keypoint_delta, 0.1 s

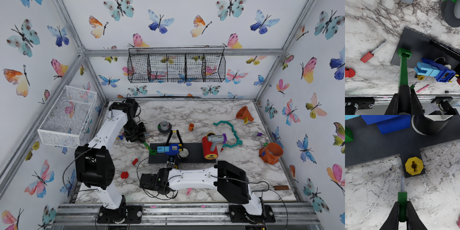R -24 837 270, 6 88 47, 97 5 -22, 13. L -157 718 418, 28 96 -3, 89 -25 39, 16. Camera 881, 0 77 63, 100 0 0

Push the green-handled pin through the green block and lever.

R477475524470495496445500506 L500500500486504494514496506
